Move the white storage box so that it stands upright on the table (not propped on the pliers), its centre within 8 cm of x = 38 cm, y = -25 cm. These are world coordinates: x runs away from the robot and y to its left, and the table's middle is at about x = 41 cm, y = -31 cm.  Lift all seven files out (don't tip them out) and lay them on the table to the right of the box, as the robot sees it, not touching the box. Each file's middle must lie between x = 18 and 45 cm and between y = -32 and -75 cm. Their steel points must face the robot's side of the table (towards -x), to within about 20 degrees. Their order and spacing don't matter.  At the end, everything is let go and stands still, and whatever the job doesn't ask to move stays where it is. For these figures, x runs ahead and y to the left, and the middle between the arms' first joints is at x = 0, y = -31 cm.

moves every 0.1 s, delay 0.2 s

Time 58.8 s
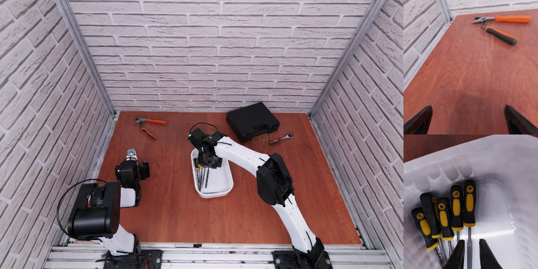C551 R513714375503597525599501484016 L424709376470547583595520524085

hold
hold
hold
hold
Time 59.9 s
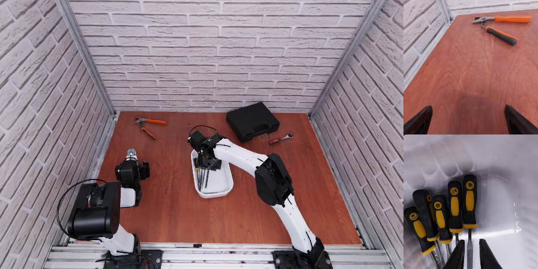C551 R513717373503597524599501484016 L424709376470547583595520524085

R499508501
R499507500
R499506500
R499504500
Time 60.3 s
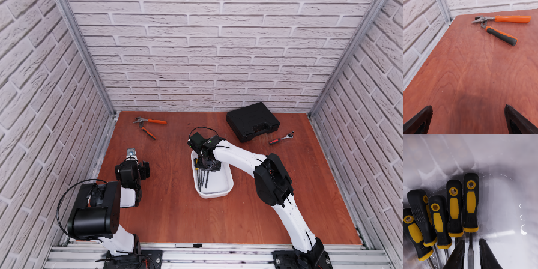C551 R513719373503597525599501484016 L424709376470547583595520524085

R499503500
hold
hold
hold
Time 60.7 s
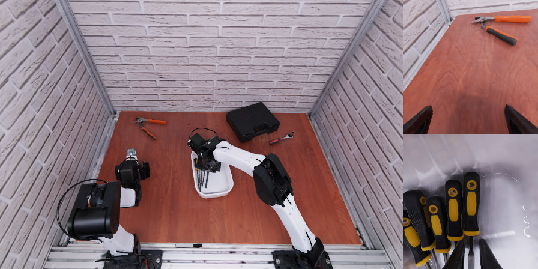C551 R513721374503597525599501484016 L424709376470547583595520524085

hold
hold
R500502500
hold
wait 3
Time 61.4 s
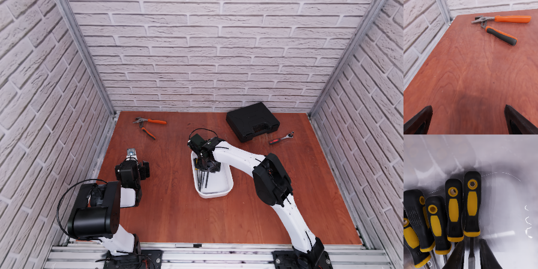C551 R512721373503597525599501484016 L424709376470547583595520524085

R501501500500501500483
R501501500500500500483
R500501500499500500494
R500501500499500500494
R500500500500500500494
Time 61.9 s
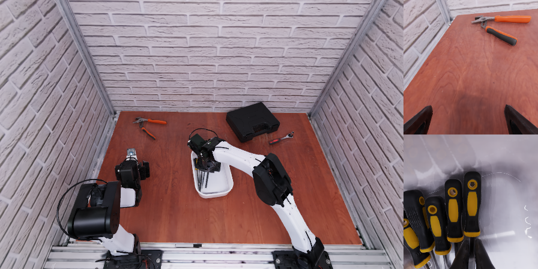C551 R513721374503597525599501484006 L424709376470547583595520524085

R500494500
R500487500
R502469500
R502451501
R505437501
R511431499
R516441497
R517449495
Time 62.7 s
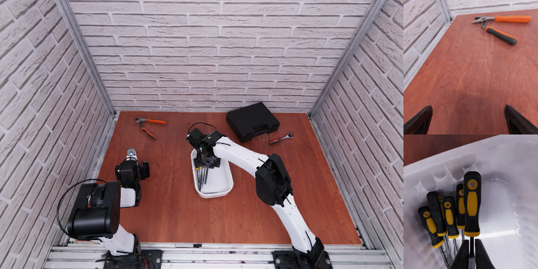C551 R512712374503597526599502484006 L424709376470547583595520524085

R514460496
R511467498
R506470500502500502494
R504470502503499503494
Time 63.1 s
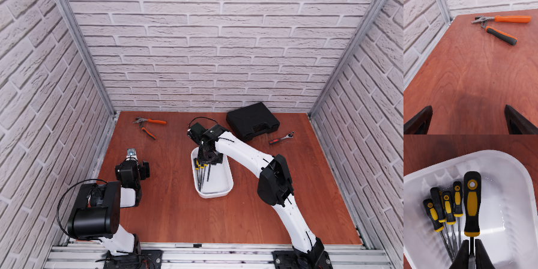C551 R514705373505597523599499484006 L424709376470547583595520524085

R503470503503499504494
R503473503503500504494
R502475502503500503494
R501481502503500503494
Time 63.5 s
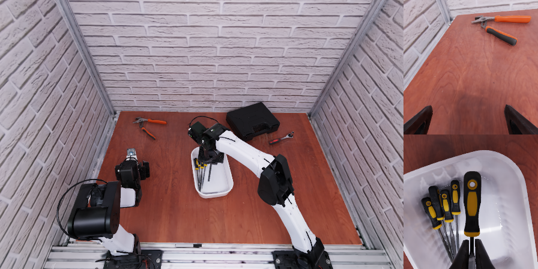C551 R515703373505597522599498484006 L424709376470547583595520524085

R500490500
hold
R500506499
R500508499
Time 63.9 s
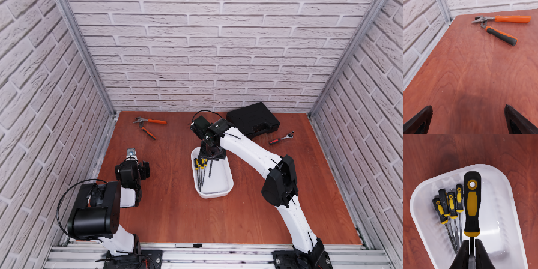C551 R515695373502597526599503484006 L424709376470547583595520524085

R500508499
R500508499
R500507499
R500505500
R500505500
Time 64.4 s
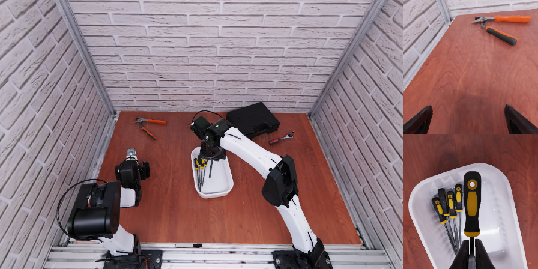C551 R516696373502597526599502484006 L424709376470547583595520524085

R500504500
R500504500
R500504500
R500504500
R500504500
R500504500
R500502500
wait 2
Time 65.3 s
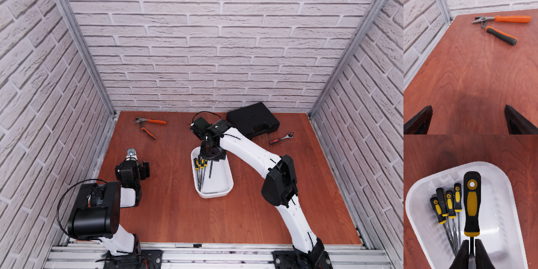C551 R516697373503597525599501484006 L424709376470547583595520524085

hold
R507498498500499500494
R514496497500498500494
R528491494501497500494
R535476496504497503494
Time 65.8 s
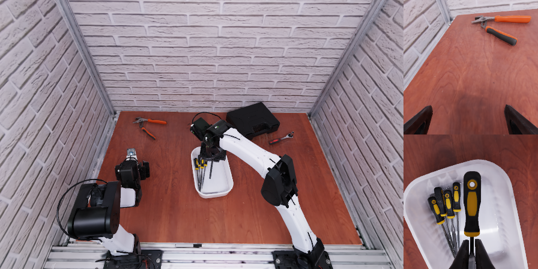C551 R517699372504597523599499485006 L424709376470547583595520524085

R536464499507497506494
R534463502508496507494
R535472501507496506494
R537482498505495504494
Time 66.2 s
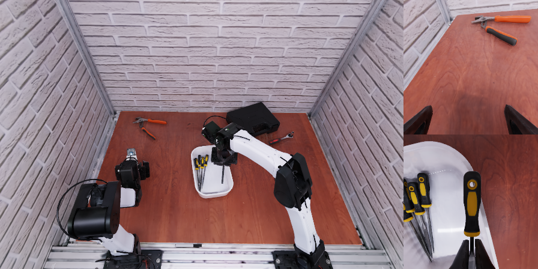C551 R530700368507598519599496486006 L424709376470547583595520524085

R524485500505496503494
R523487501505496504494
R526489501506495504494
R535492497505495504494
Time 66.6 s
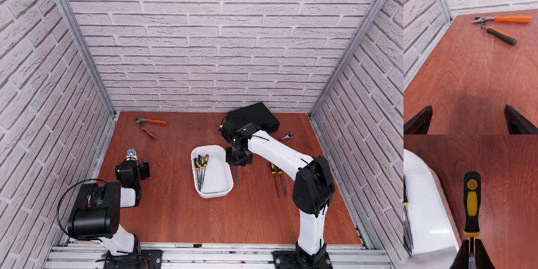C551 R543698367506598520599496487006 L424709376470547583595520524085

R526488501506496504494
R524489505507496504494
R525493505507495504494
R533498500506495503494
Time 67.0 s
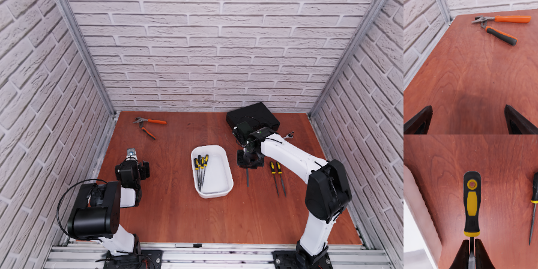C551 R554699364506598519599497489006 L424709376470547583595520524085

R525494503506496503494
R524493505507496504494
R524496505507495504494
R532501501506495503494
